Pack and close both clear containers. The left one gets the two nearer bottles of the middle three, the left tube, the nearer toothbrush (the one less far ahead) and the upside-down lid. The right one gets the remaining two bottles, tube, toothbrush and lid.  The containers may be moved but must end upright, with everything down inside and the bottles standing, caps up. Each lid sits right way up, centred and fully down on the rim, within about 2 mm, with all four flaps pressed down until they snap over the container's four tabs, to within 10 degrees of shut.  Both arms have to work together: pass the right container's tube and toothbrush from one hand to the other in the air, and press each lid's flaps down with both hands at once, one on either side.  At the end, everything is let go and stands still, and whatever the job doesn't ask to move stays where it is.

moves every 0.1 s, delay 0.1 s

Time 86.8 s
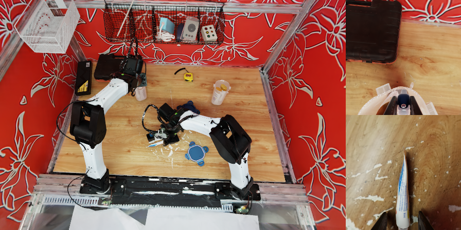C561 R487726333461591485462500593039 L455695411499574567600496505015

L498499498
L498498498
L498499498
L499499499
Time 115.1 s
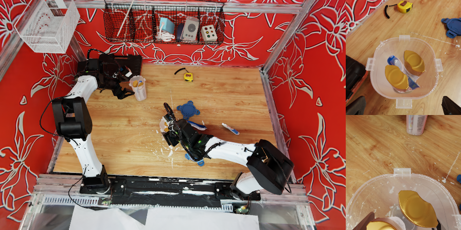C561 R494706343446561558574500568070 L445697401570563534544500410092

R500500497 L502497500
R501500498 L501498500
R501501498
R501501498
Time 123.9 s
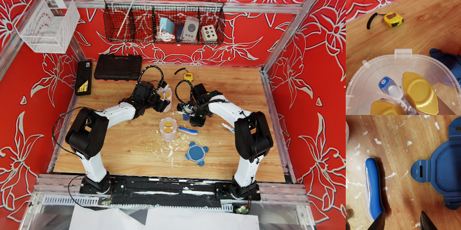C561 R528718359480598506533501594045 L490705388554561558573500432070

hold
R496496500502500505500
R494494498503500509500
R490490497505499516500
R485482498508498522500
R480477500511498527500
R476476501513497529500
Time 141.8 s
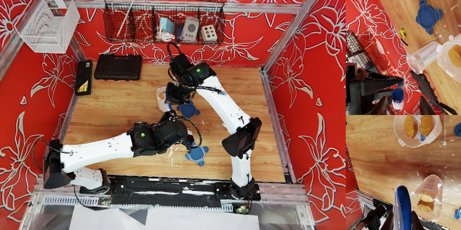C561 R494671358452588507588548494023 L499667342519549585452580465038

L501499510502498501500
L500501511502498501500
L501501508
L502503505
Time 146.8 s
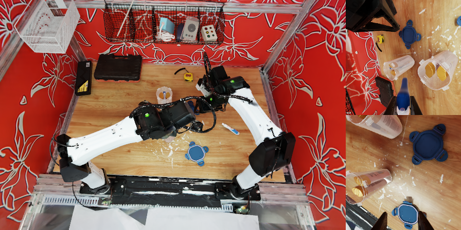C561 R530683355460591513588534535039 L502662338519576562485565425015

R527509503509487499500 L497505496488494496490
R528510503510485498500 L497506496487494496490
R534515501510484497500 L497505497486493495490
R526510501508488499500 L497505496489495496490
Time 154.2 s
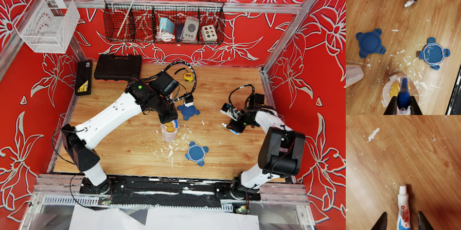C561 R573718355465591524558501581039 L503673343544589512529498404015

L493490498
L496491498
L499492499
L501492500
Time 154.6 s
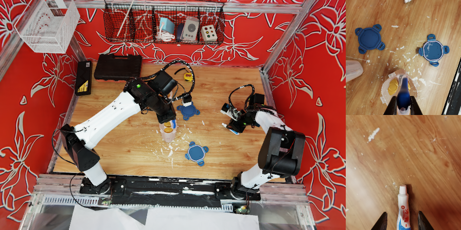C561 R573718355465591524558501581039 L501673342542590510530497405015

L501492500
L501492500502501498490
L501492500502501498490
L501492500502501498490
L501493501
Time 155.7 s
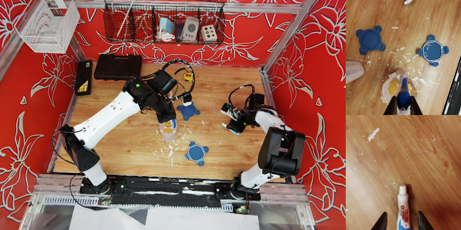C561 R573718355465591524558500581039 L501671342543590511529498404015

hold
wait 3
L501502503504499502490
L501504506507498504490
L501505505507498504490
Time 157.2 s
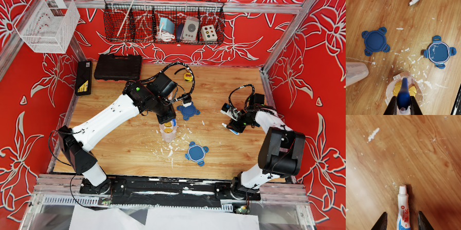C561 R573718355465591524558500581039 L501674344543589516530503405015

L502514499
L502514499
L502514499
L502513499
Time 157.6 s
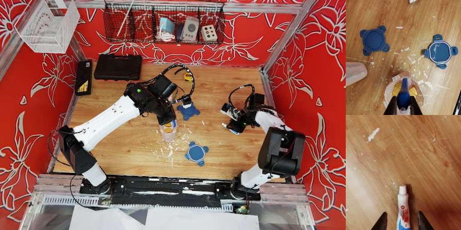C561 R573718355465591524558500581039 L501676344543589516530503405015

L502513499
L502514499
L501514499
L502514499
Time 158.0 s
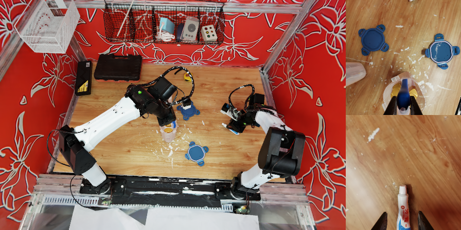C561 R573718355465591524558500581039 L501679344543589516530503405015

R500500501 L502514499
L502513499
R500502502501499500500 L501515499
R500503502 L501515499
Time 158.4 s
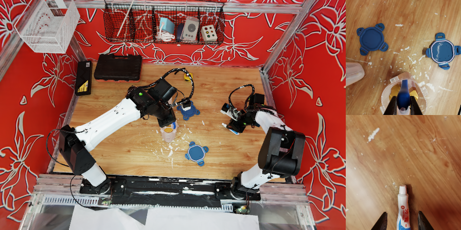C561 R573718356465591524558500581039 L502681344543589516530503405015

R500505502 L502514499
R500507501 L502514499500500501490
R499509500 L502514500
R499509500 L502514499
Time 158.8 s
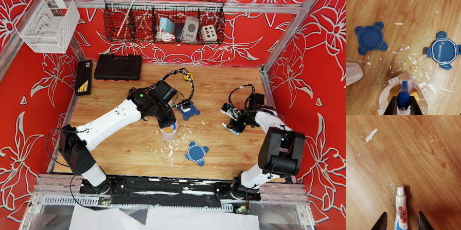C561 R573718356466590526558499581039 L502684344543589516530503405015

R499510499 L501515499
R500511499 L501516499
R500512499 L501515499
R499513499 L502515499
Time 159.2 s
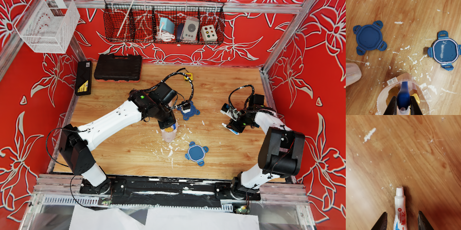C561 R573719357466590527558498581039 L502686344543589516530503405015

R499514499 L502515499
R499514498 L502515499
R499514498 L502516498
R499514499 L502516498
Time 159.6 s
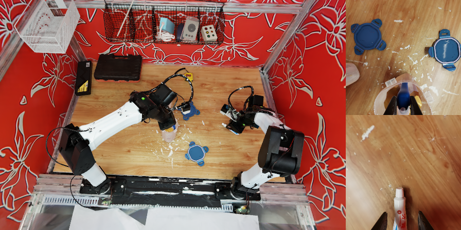C561 R573721357466590527558498581039 L502689344543589516530503405015

R499513499 L502515499
R499513498 L501515498
R499513496 L500515498499500502490
R499513495497499501500 L499516497
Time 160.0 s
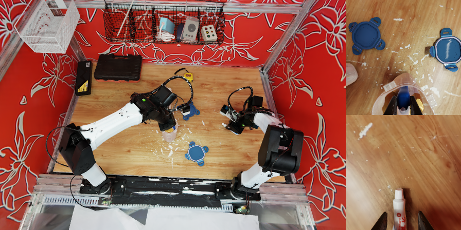C561 R573722357466590527558498581039 L502691344543589516530503405015

R499512496497499501500 L499515496
R499510497497499501500 L499515496
R499509497497499501500 L499513496
R499509497497499501500 L499511496
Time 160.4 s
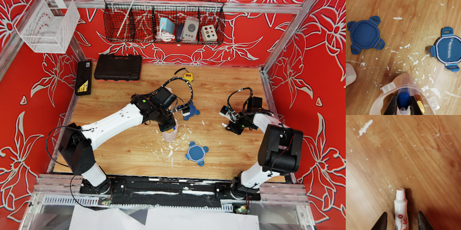C561 R573723356466590526558498581039 L502692344543589516530503405015

R499509497497499501500 L499510496
R499508497 L499510496
R499506498 L499509497
R499503499 L499507498
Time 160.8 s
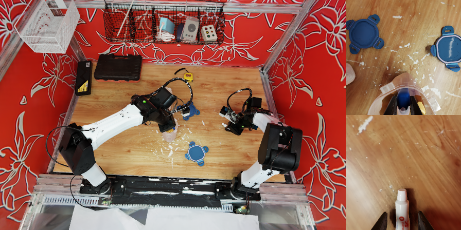C561 R573725356465591525557500582039 L501694344542589516530503405015

L500504499
L500503500
L499503500
L499503500
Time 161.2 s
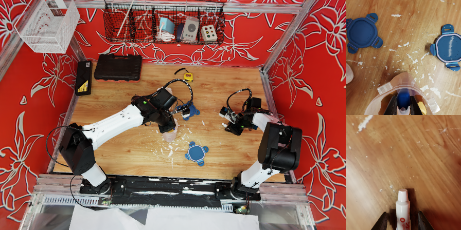C561 R573726355465591524557500582039 L501694343542589516529503404015

L499503500
L500502500
hold
hold
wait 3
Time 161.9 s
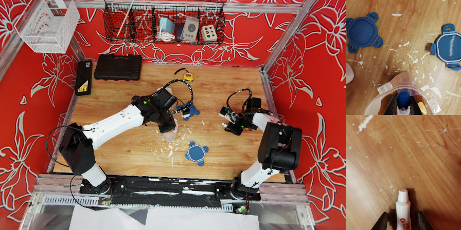C561 R573726355465591524557501582039 L501695343541590516529503404015

hold
hold
hold
R500500500500500500462 L500499500500500500514
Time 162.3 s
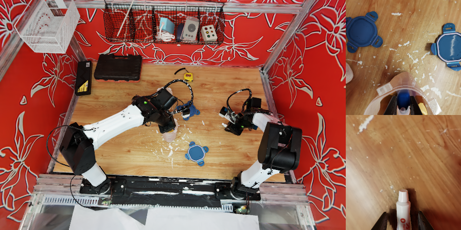C561 R573726355465590524557501582039 L501695343541590516529503404015

R500500500500500500462 L500499500500500500507
R500500500500500500483 L500499500500500500505
R500500500500500500484
R500500500500500500484
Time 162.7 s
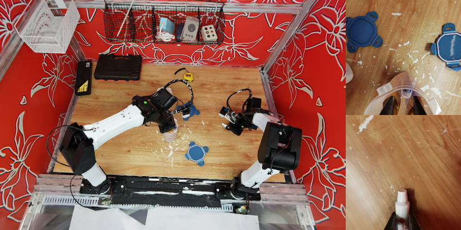C561 R573726355465590524557501582017 L501695343541590516530503405022

R500500500500500500484
hold
R500495500 L500491500
R500490500 L500483500
R500481500 L500473500502501501500
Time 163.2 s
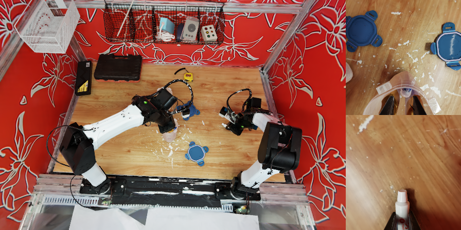C561 R573726355465590524557501582017 L501694343541590515530503404022

R501472501 L500469499505503502500
R498465503501503500490 L499473492510506506500
R495461503500506501490 L497478487515509510500
R485460501497510502490 L495480481520512512508
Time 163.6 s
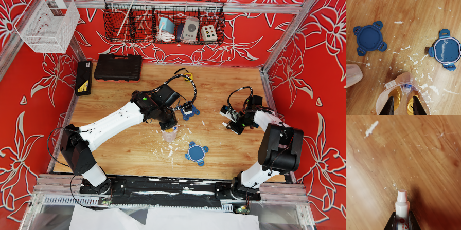C561 R573721355464591523558502581017 L503687343539590519527508404022

R476461500495514503490 L494474482523513511508
R466462498493515503490 L492471485524512510505
R464463497492517503490 L490475486524511510500
R474470498494516501490 L489484492519508509500
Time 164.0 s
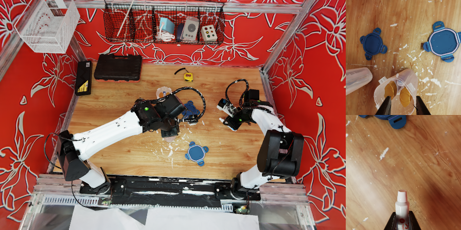C561 R564711356463590522565509576017 L505680335535588531511529405029

R475471499494517501490 L488487492518508510500
R474471499494518500490 L489486492518508510500
R477473501496515500490 L489486493516507509500
R474471501496516500490 L489484492517508509500
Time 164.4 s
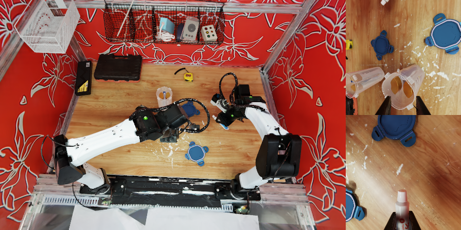C561 R554705356462591519573517566017 L504677330532585542498545411029

R474470500495518501490 L488483493519508510500
R477472501497515500490 L487485496517507509500
R474471501497516501490 L488485496517508509500
R473472500495517501490 L487484498518508510500
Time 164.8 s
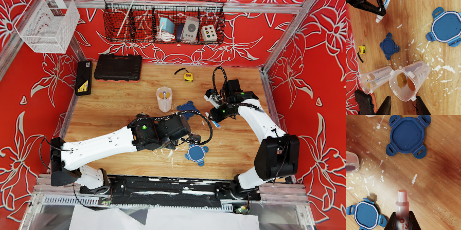C561 R544699356462591517579523556017 L504673326530580551486557419029

R476475501496515500490 L488486499516507509500
R473475502496516501490 L489485499518508509500
R472479501493518500490 L488485501519509510500
R477483501494516500490 L489486502517507508500
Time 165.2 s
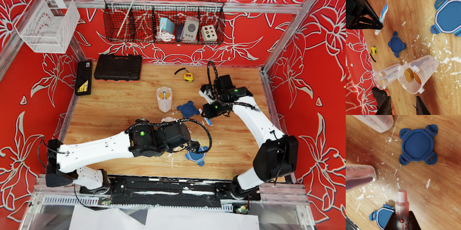C561 R534692355461590518585528545017 L502670325528575560473566430029

R474480501494516500490 L492483505518508507500
R473479500494518501490 L494482506520509507500
R477481502495515500490 L494485506517507506500
R473480501495516500490 L495484507519508507500
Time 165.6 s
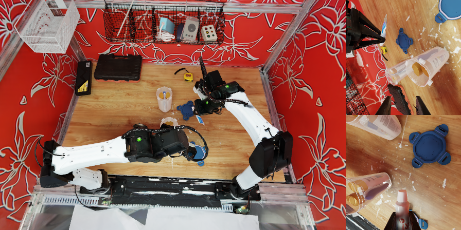C561 R524687355460590515588534532017 L501668324528568568461573443029

R472479502494518500490 L496483510520509507500
R477481502496515500490 L496485509518508506500
R475480501496515500490 L497485511518508506500
R475480501495517500490 L498485513520509505500
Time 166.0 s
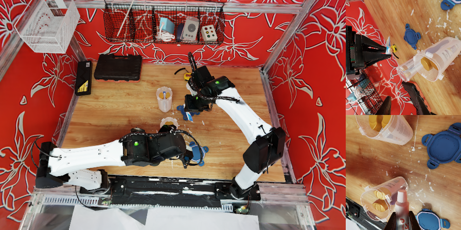C561 R514681355459590514590538519017 L500667326530560574450576459029

R477481503496515500490 L498487512518508505500
R477483501497514499490 L498488514513505502500
R483485500497513499490 L500486516509502499500
R484485502498512499490 L498489517507500497500
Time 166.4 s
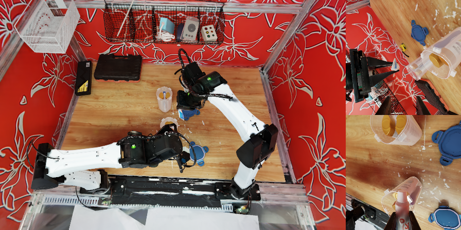C561 R506676355459590513591541507017 L500666328533552579442577474029

R486486502499510499490 L496493515505500498500
R490489502499509498490 L497495511504500498500
R492490502500508498490 L497494509503501497500
R494492502501506498490 L498495508502501497500
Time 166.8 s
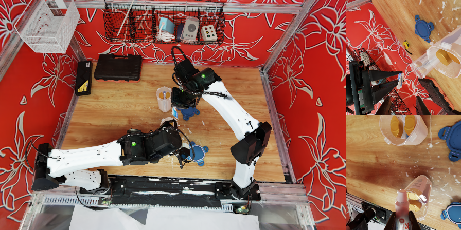C561 R500673355458590512591542498017 L500666331533549581441577476029

R494492502502505498490 L497496508502500497500
R494492503502505498490 L497495508502500496500
R493491504502505498490 L497496508501500496500
R494492504502504498490 L497497507501500497500
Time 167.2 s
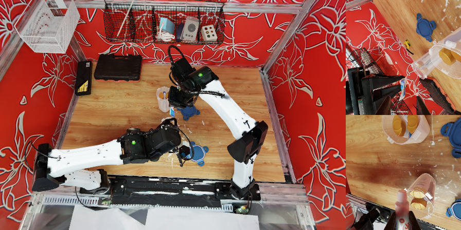C561 R498672355459590512590542494017 L500666333533549581441578477029

R497494503503504498490 L498496505501500497500
R500495502503503498490 L498496503501501497500
R501496503504502498490 L498496503501500497500
R502495503504502498490 L497496503501500497500
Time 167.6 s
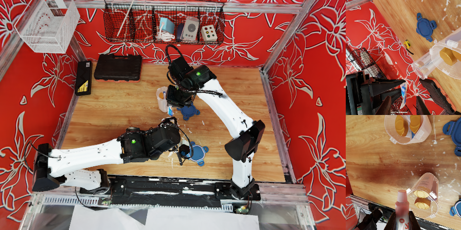C561 R496671355459590511590542491017 L500666334533549581441578477029

R501495503504502498490 L497496503501500497500
R501495503504502498490 L497496502
R501495503504501498490 L499495501
R501495503503501499490 L500497500
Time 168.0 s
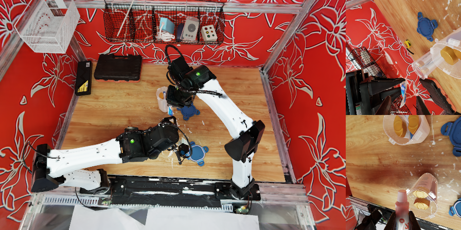C561 R496671355460591513591541491017 L500665335534548581443579477029

R501497502
hold
hold
hold
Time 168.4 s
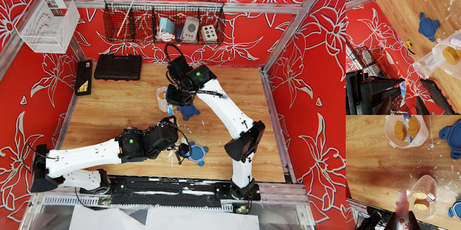C561 R497670356461591515591540491017 L500665335535547581444580478029

hold
L500500505501499501500
L500501509
L501502512
L502504512501500501500
L504506510
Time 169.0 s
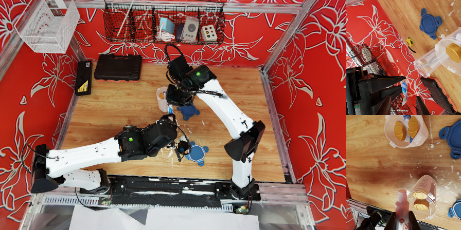C561 R497670356461591515591540491017 L499664338533546582444580478029

L504508508
L504508508
L503509509500500502500
L503509508
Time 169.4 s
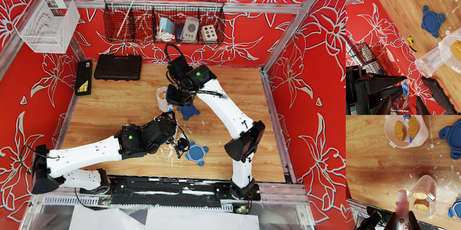C561 R497670356461591515591540491017 L498664340534545583445580478029

L504509505
L505508503
L505507502
L504507502
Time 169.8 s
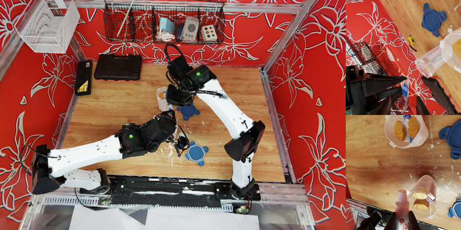C561 R497670356461591515591540491017 L498665341533545583445580479029

L504507501
L504507501
L503506501
L502503500
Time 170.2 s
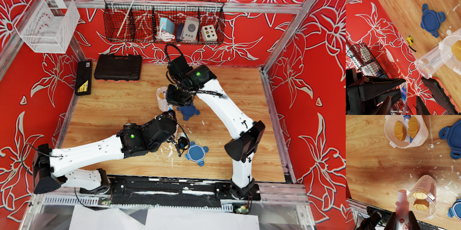C561 R497670356461591515591540491017 L499666342533546583443580478029

hold
hold
hold
L500500500500500500470
L500500500500500500470
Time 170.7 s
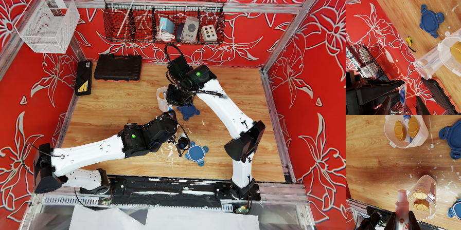C561 R497670356461591515591540491017 L499667342533546582443579478020

L500500500500500500489
L500500500500500500494
L500500500500500500494
L500500500500500500494
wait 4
R500500500500500500522
R500500500500500500522
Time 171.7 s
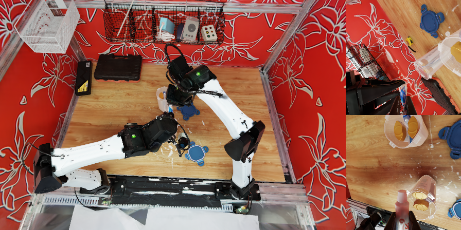C561 R497670356462591515591540491019 L499667342533546582443579478006

R500500500500500500519
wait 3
R502495499 L500498493
R504490499 L501496485499499499494
R507484497 L497494480494495495494
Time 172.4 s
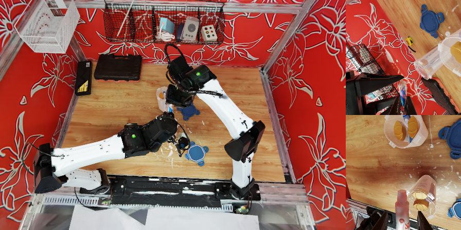C561 R497670356462591515591540491037 L499667341533546582443579478006

R509481497 L492490477489490490494
R513491493500501498500 L484483480486485486494
R515500490499502496500 L479482481484482484494
R522512484500504495540 L474486481482481484494
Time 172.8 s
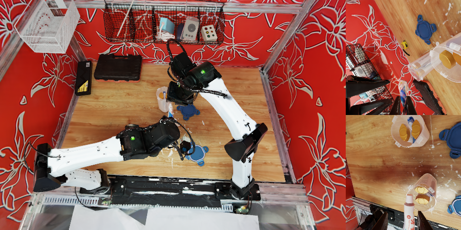C561 R498665354461590517591541492037 L499665335532552579452581466006

R527511480502505496540 L471489481481482485494
R530511478506506497538 L471490482481483486494
R526509481509507499518 L472489483482485486494
R519509488509506499510 L476489486485488488494
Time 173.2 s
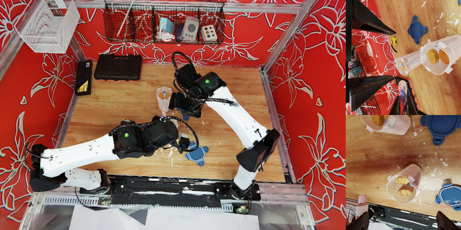C561 R507672345467594514593534487088 L494662331527562574470578446006

R517513490509506499500 L477490489486489489494
R518517490509506498500 L476490492485488489494
R518517489508506498500 L479490494487489490494
R518516489509507498500 L480489496486489489494
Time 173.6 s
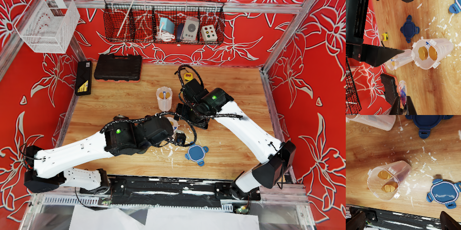C561 R514678337471594519593532484093 L489660329526569567484572432006

R518517490511508497500 L481490497485489488494
R517518491510508497500 L482491498487490489494
R516521491511509495500 L485492498486490489494
R515524493512511494500 L487494499485491490494
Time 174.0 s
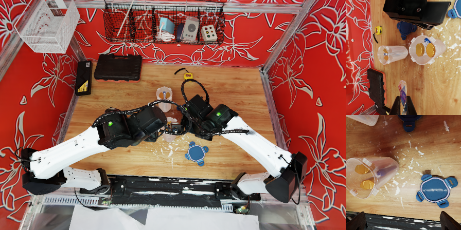C561 R519685330476594525594529481093 L484659330526576560499563422006

R514524494511510493500 L489493500486491490494
R514526495511511491500 L494497502486491491494
R514528498512512490500 L497502502484491491494
R513527498510511490500 L498502502485492492494
